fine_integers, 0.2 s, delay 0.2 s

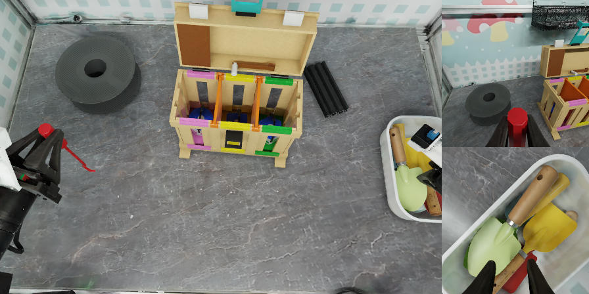R 300 -424 101, 30 10 -95, 71 -69 15, 37. L 286 274 286, 96 -25 -13, -25 -97 0, 18. Camera 122 1 729, 33 2 -94, 3 -100 -1
29980,-42427,10058,28226,12198,4987,3699,28614,27426,28584,22286,-2775,19500,1753

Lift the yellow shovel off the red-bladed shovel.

28806,-44239,11397,29904,6351,5846,3671,28618,27426,28587,22297,-2796,19502,0
